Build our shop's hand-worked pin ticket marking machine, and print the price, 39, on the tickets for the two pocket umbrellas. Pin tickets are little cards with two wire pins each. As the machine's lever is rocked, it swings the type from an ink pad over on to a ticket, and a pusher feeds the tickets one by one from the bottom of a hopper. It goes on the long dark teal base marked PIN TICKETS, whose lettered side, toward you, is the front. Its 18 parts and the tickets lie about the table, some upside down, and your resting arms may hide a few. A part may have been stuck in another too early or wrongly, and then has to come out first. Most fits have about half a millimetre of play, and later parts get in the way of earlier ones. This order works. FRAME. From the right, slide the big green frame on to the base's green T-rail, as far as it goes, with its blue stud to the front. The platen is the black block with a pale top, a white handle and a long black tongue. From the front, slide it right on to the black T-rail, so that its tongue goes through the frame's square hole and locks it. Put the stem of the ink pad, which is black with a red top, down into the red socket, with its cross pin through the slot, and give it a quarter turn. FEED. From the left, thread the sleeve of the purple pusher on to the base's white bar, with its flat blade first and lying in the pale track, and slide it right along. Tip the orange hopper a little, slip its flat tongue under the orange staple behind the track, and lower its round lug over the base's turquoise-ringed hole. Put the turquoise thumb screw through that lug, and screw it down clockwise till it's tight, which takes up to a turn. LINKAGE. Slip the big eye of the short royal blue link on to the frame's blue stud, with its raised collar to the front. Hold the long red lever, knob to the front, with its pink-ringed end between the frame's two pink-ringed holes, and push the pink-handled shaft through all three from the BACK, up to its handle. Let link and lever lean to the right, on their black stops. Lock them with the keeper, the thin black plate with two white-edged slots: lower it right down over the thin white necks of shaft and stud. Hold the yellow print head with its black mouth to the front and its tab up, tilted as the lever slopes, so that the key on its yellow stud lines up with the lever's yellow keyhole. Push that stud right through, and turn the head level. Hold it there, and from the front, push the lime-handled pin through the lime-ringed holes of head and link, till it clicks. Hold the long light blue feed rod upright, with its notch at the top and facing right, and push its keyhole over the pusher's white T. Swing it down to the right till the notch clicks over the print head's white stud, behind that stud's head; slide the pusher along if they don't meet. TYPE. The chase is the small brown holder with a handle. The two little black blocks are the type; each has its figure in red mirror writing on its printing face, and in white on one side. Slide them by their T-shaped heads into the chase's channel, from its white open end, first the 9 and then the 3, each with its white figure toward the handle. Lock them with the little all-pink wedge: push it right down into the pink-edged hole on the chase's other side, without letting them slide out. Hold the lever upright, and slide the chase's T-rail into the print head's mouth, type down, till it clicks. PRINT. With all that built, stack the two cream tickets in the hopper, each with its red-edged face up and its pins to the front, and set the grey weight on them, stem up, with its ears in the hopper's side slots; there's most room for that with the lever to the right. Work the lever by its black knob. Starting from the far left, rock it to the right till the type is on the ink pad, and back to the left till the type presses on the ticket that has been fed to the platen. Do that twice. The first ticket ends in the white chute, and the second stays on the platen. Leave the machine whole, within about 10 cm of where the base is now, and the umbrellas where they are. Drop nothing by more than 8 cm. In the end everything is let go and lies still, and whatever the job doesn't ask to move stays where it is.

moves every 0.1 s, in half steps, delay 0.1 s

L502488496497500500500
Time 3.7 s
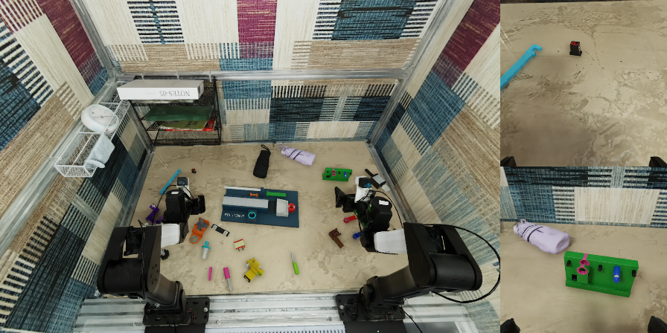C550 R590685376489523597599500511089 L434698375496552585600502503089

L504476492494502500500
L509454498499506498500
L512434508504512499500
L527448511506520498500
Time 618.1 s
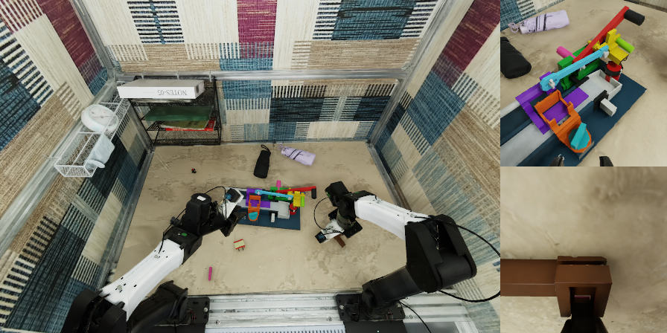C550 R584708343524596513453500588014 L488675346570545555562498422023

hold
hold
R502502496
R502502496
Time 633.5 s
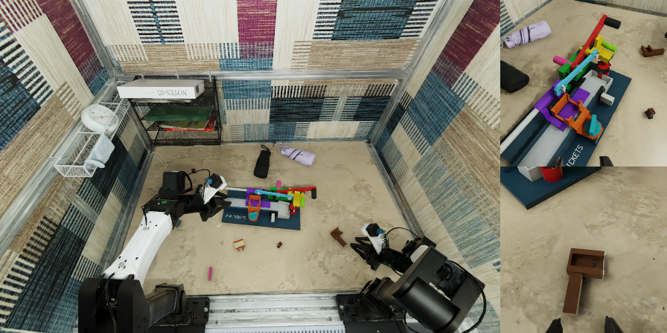C550 R587703327443554561575506566031 L477665350582545536541498409024

R487502498503502510500
R490498498506502508500
R492496499508502506500
R493494501510502505500
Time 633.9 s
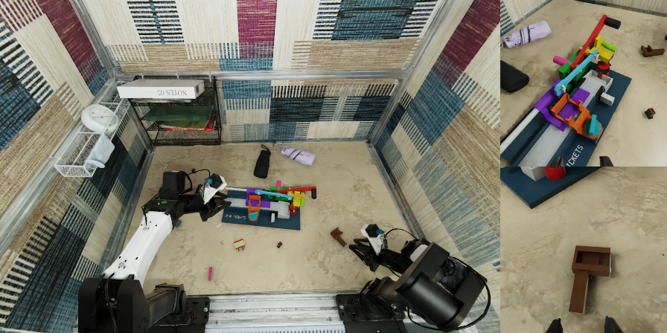C550 R587704327441554560575509565031 L477665350582545536541498409024

R493494501510502505500
R493492501510502505500
R493492501510502505500
R494494502508502504500
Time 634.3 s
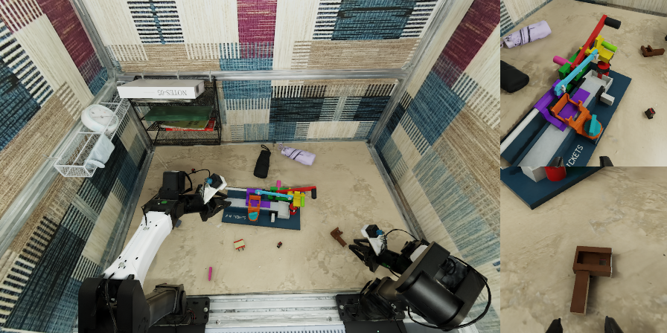C550 R586704326441553561575509565031 L477665350582545536541498409024

R497494503507502502500
R500496503
R503496503
hold
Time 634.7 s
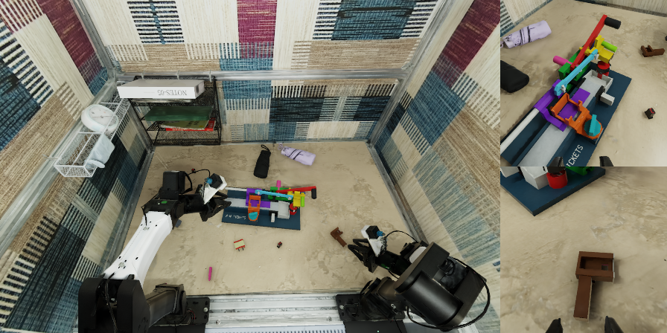C550 R586703327441550563576508565031 L477665350582545536541498409024

hold
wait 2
R499512511500500497500
R498522525502502493500
R492530528503500495500
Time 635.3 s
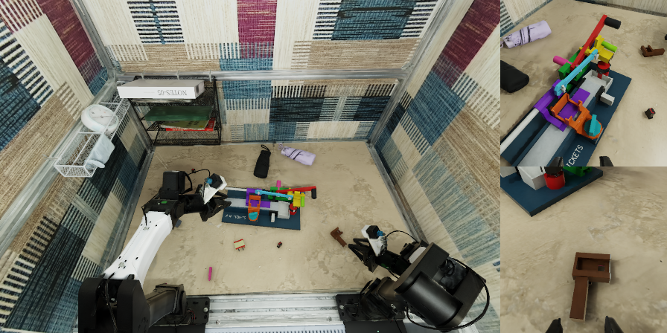C550 R585705328441550563576507565031 L477665350582545536541498409024

R493528529
R504520526502504496500
R502518521
R500518516
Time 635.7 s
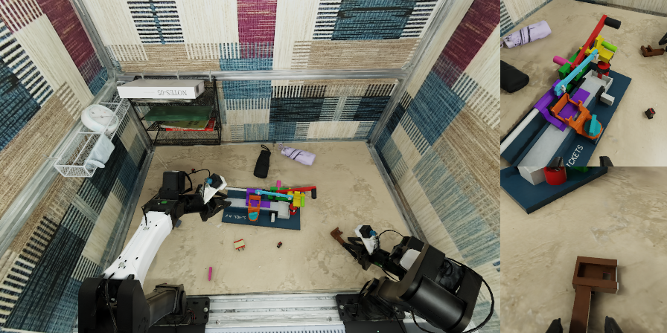C550 R583708330441549564575504566031 L477665350582545536541498409024

R495522512
R498520510496502498500
R499518508496502498500
R499518508495500497500
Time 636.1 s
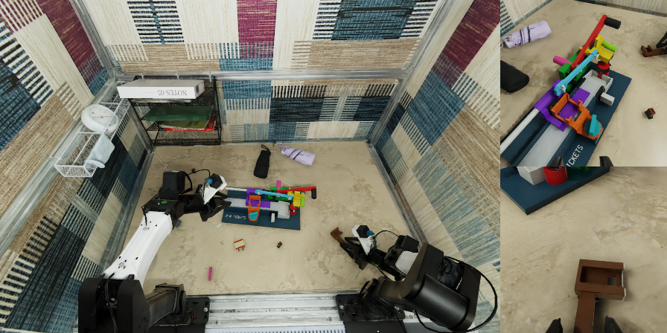C550 R581710331440548564575506566031 L477665350582545536541498409024

R494520502493500498500
R496520501493500498500
R501516502495502497500
R504512502496502495500
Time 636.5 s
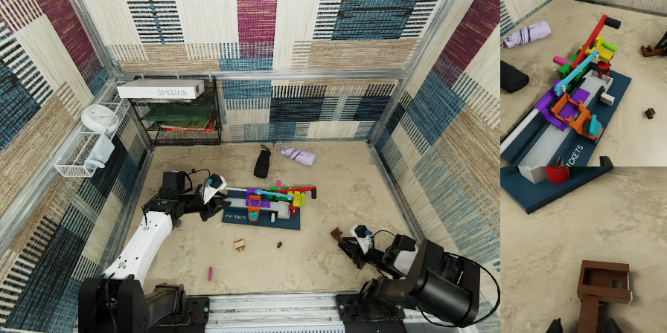C550 R580711331439548563574508566031 L477665350582545536541498409024

R504510502496502495500
R503510500495502497500
R503510500495502497495
R503510500496500495495
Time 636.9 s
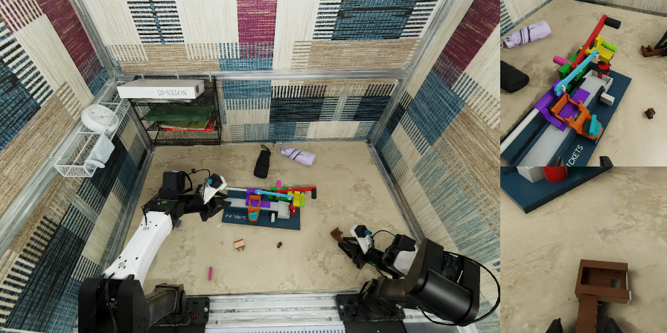C550 R580711331440549563575508566029 L477665350582545536541498409024

R503508500497500497490
R502504499499500498490
R501502502499500498490
R501500502500500500494
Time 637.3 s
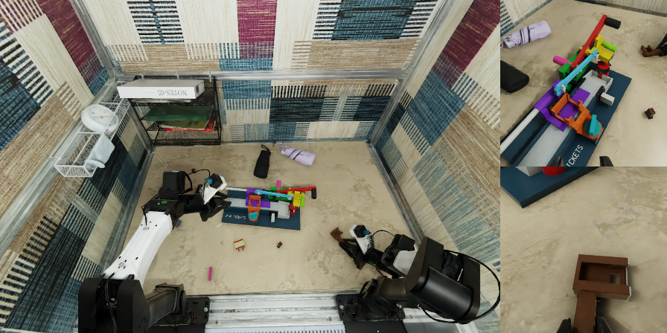C550 R581713331440551562575508565015 L477665350582545536541498409024

hold
hold
hold
hold
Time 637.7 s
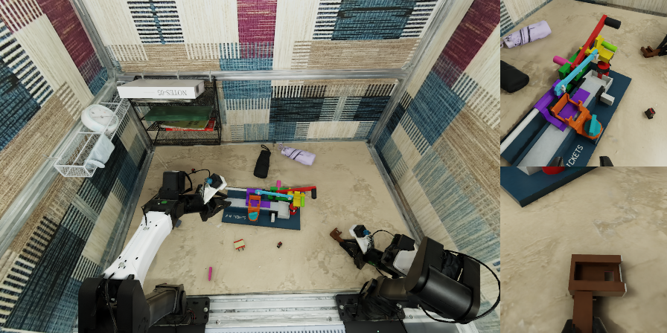C550 R581713331440551562575508566013 L477665350582545536541498409024

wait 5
R500498500500500500495
R500498500500500500495
R500498500502500499494
R501498502502500499495
R501498502502500499495
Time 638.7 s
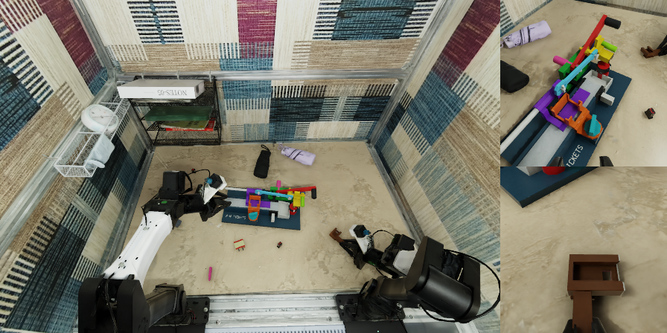C550 R581713331440551562575508566011 L477665350582545536541498409024

R501498502502500499505
hold
hold
hold
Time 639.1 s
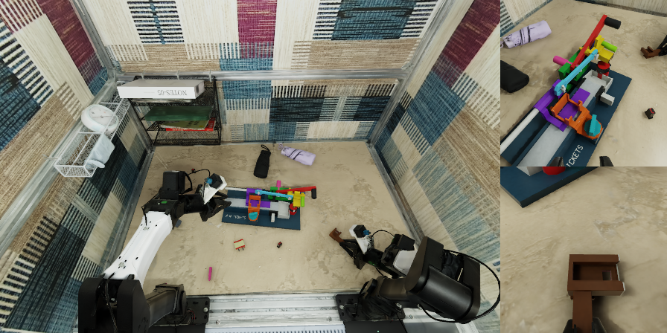C550 R580713331440551562575508566011 L477665350582545536541498409024

hold
hold
R498488494496500501500
R497476487488502502500
R507468496483502499500
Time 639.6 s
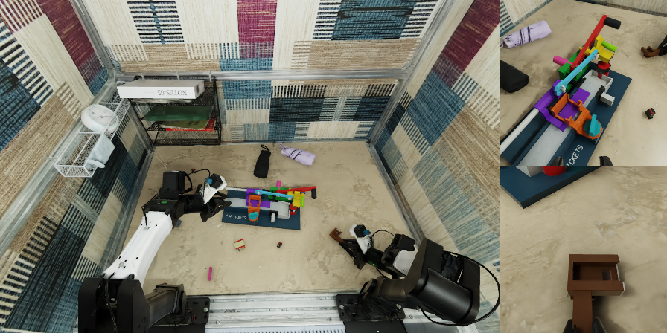C550 R580711331441551562575508566011 L477665350582545536541498409024

R513474502476500494500
R521484509464498491500
R525492511456498488500
R533488517450496482500
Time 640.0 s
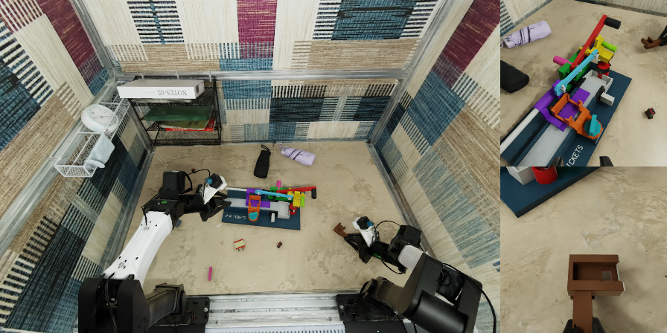C550 R585704335444560557575509565012 L477665350582545536541498409024

R537488519447496477500
R540480516446494473500
R537478510444494471500
R535474502444494468500
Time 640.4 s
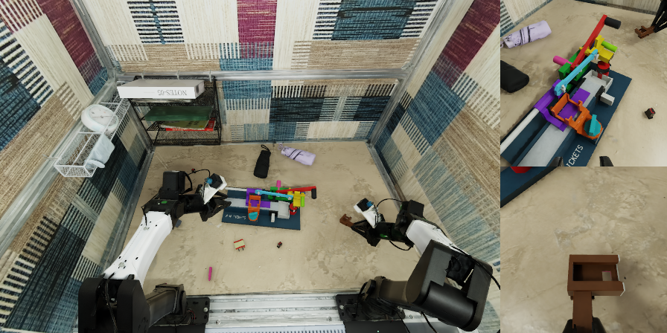C550 R592698343452577542574510567012 L477665350582545536541498409024

R534472497445494466500
R533472493446492464500
R536472493448492463500
R536480493451490460500
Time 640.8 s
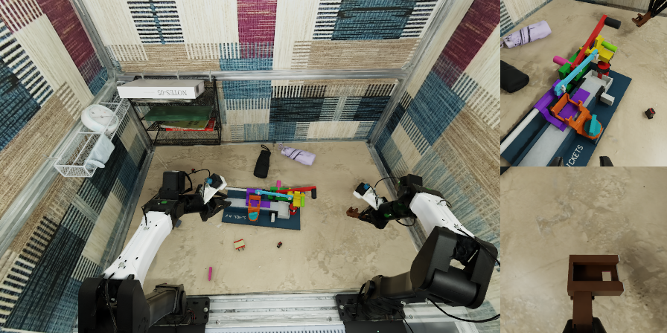C550 R597690348466591523572510569012 L477665350582545536541498409024

R538488492452490459500
R537500495454488458500
R538508499455488457500
R539516503458486454500
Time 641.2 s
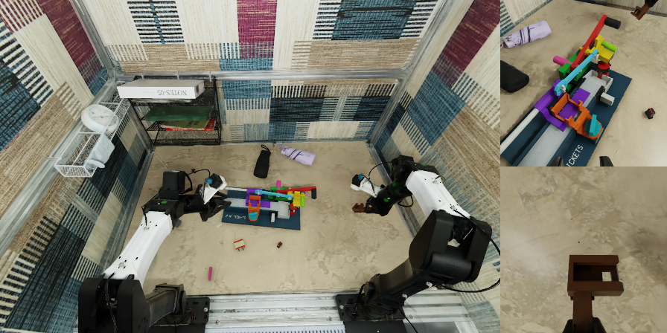C550 R602687352484599505569508572012 L477665350582545536541498409024

R539520506460486453500
R539522512463484453500
R540520516464482452500
R538518520466482450500
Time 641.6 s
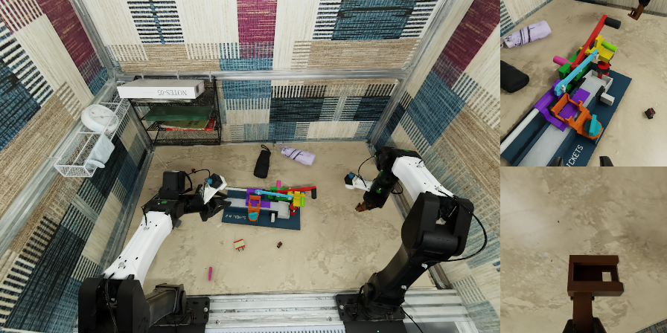C550 R606690357505599489563505577012 L477665350582545536541498409024

R535516523469480451500
R531514524471480451500
R526512525474480454500
R522512523478482458500
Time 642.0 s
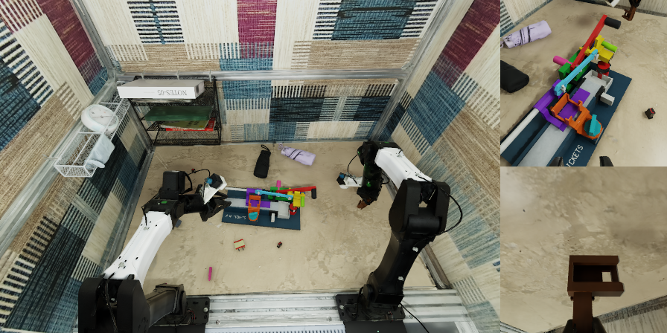C550 R608693363527594481555502583012 L477665350582545536541498409024

R520510520483484465500
R518508509485490473500
R515512503488494479500
R511516501489494483500
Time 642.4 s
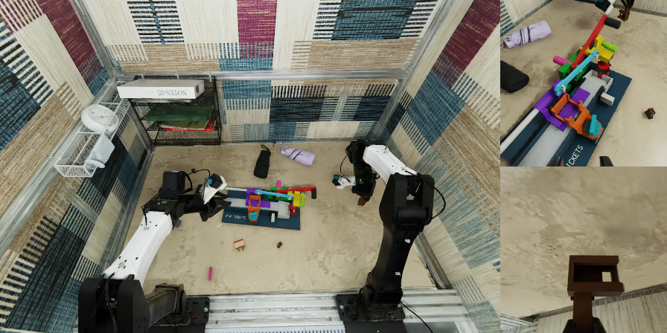C550 R609694367539590479550498586012 L477665350582545536541498409024

R507520499488494486500
R506522500490494488500
R504524499491496489500
R506526498491496489500
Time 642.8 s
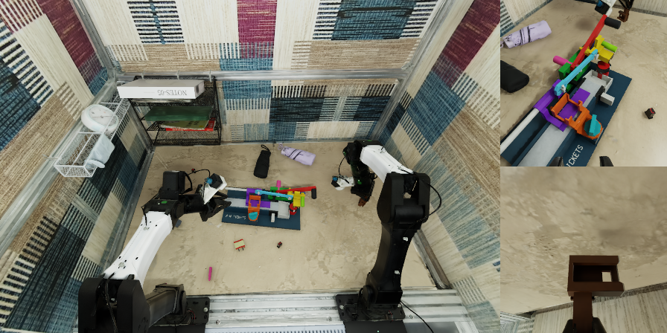C550 R609696368541588478549499587012 L477665350582545536541498409024

R506528495491498492500
R506526492491498492500
R507522489489498493500
R505520488489498493500
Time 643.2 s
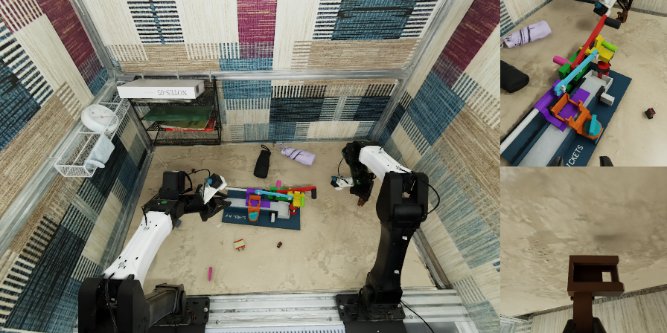C550 R610697368542588479549498587012 L477665350582545536541498409024

R505518488489498493500
R505518488489498493500
R505518488489498493500
R504516489489498493500
R502510490493498495500
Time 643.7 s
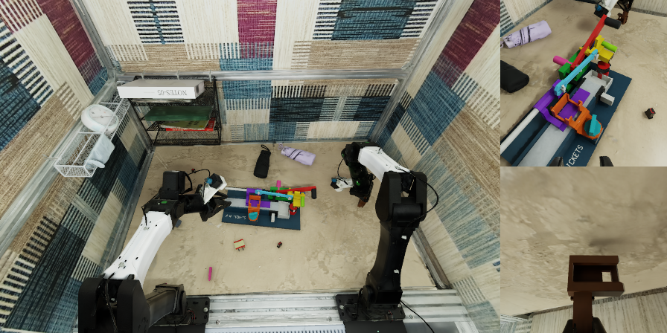C550 R610699368544587476548500588012 L477665350582545536541498409024

R500502494
R502496496
R500494500
R500494500
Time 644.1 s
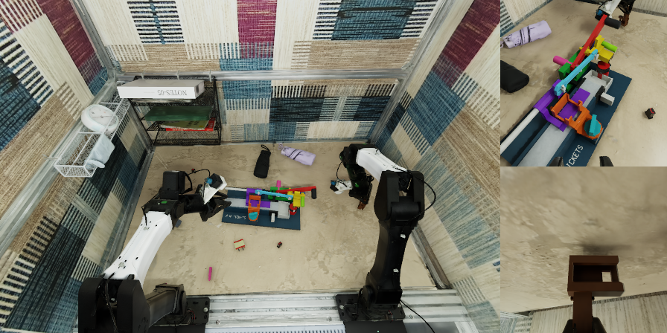C550 R610700367545586475548501588012 L477665350582545536541498409024

R500496500
R500496500
R500496500
R500496500
R500496500
R500496500
hold
R498502501
R500508503502502499500
R500514503
R500514503
R501518502
R500524500499502498500
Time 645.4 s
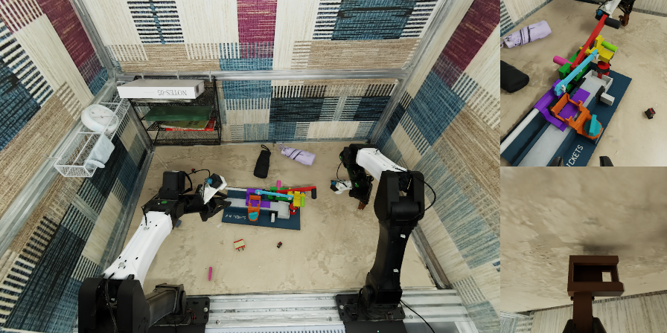C550 R610700367545586475548500588012 L477665350582545536541498409024

R500522500
R500520503
R500520503
R500520503
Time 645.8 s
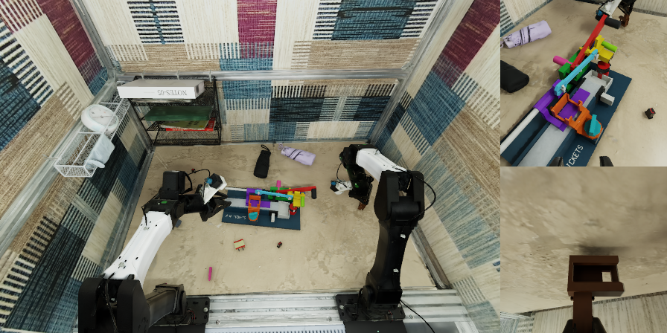C550 R610700366545586475549500587012 L477665350582545536541498409024

R500520503
R500520503
R500516503
R500510500
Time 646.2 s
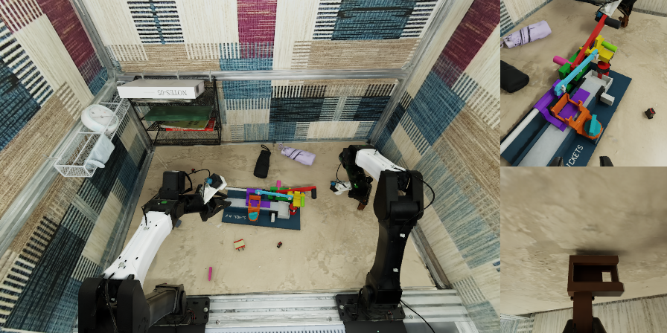C550 R610702367545585474549501587012 L477665350582545536541498409024

R500504500
hold
hold
hold
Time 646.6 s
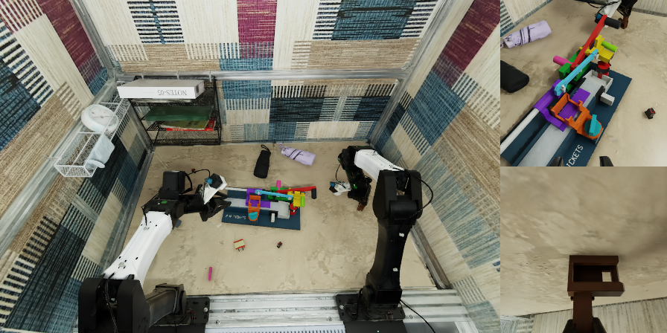C550 R610703367546585474549501587012 L477665350582545536541498409024

R500500500500500500517
R500500500500500500517
R500500500500500500512
hold
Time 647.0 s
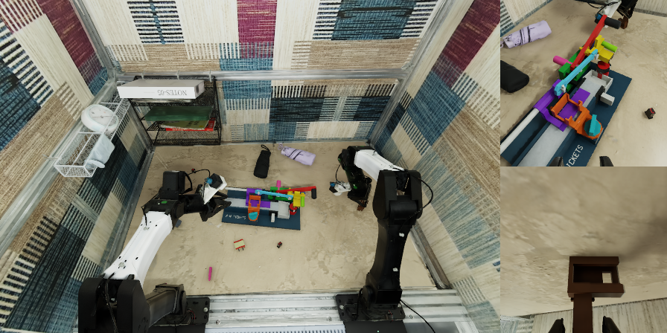C550 R610703367546585474549500587028 L477665350582545536541498409024

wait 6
R496480495497500500500 L490506519495492504500
R491462492494500500500 L480512538489484509500
R485446497 L466516562485474513506
R482438507500500500500 L458512580482468515506
R485446507 L460510570483470514500
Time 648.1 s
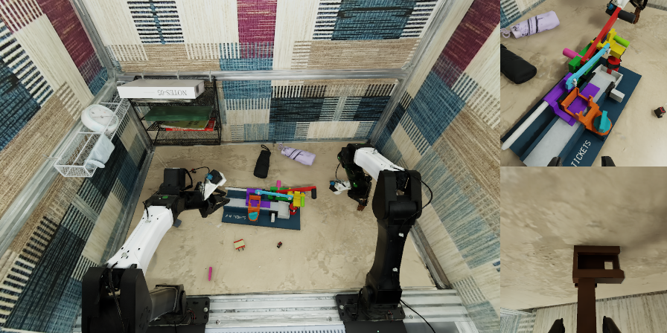C550 R609698368546585474549501587028 L474667358576551540549495413029

R490450503503500500500 L457514570483468514500
R491450502506500500500 L453518571482466515500
R493450504507500502500 L450520574480466514500
R494436505515502503500 L445522575482466515506
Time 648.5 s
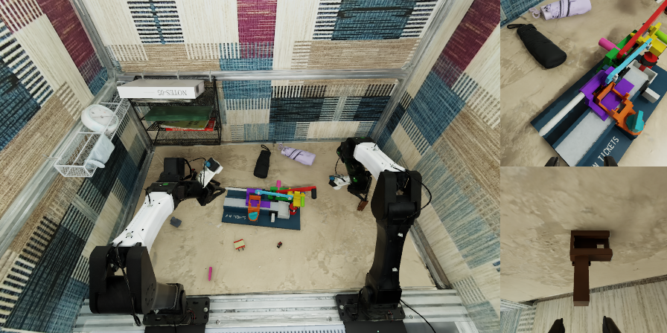C550 R608693368546585474548500587028 L468669369567559546561492421029

R496424508523504502500 L441524573482464515506
R497418505528504502500 L443526569482466515500
R497420505532514504500 L440528569482464515500
R498432504534522506500 L437532569482464515500
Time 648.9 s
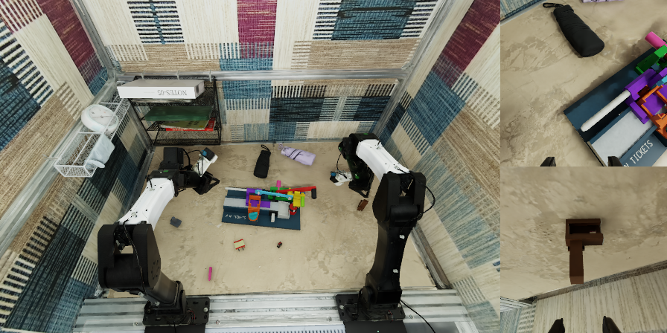C550 R607686369546586480550493586028 L461673381555566550573491432034

R498446504532526507500 L438532566482464515500
R498458501531530508500 L434534564483464514500
R498462501532534507500 L431536561483462514500
R500462503532536507500 L430538559483462514500
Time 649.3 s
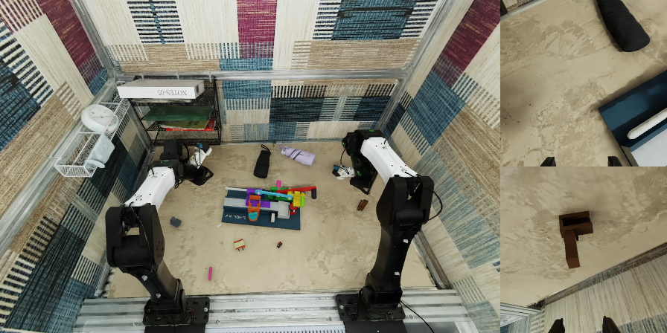C550 R607682369543589484560485579028 L452678391543573553583491445034

R500468503532538507500 L428540558483462514500
R500474503531538508500 L427542556484464516500
R500478503531538508500 L427542554484464516500
R501480502532542510505 L425544550484464516500
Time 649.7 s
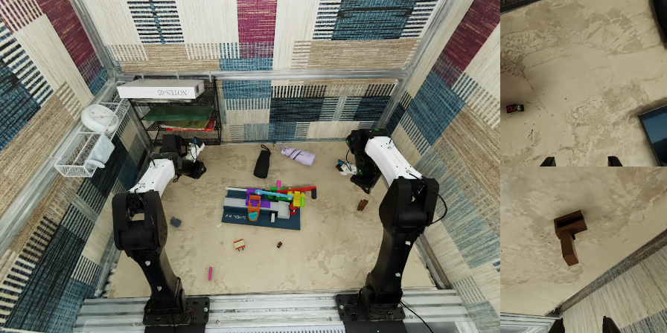C550 R607681369539591486573479565028 L443684400529579554591493460034

R501480502532544510505 L424546549484464516500
R500480503529538510500 L436540536488470513500
R500480506529542510500 L442538531488472513500
R498482504530546511500 L447536527489474512500
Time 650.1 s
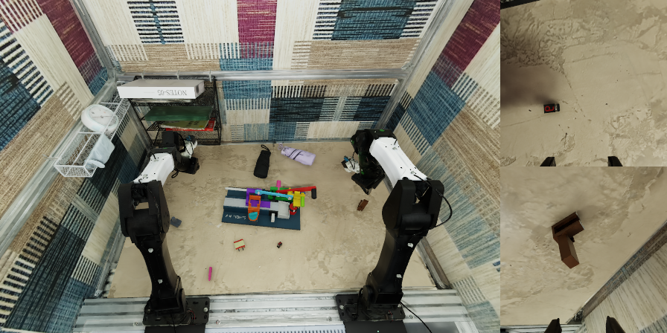C550 R608681368535593486584476549032 L434690407517583552596496474034

R500482503533552511500 L454528526491478511500
R500480503533554511500 L460526518492482509500
R500478506533556511500 L471518506494488505500
R499478508534556513500 L480512501495492504500
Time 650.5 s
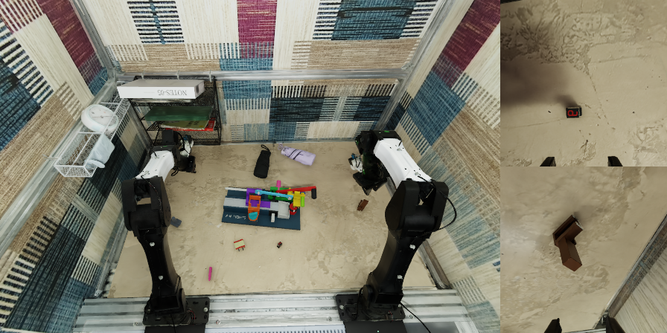C550 R608682368528595487594475525032 L429693411511585551598499481034

R498480507533556511500 L486506502495494504500
R500480506532556513500 L488506502495494504500
R498478510532556513500 L488506502497494503500
R499478511532556513500 L490508501497494503500
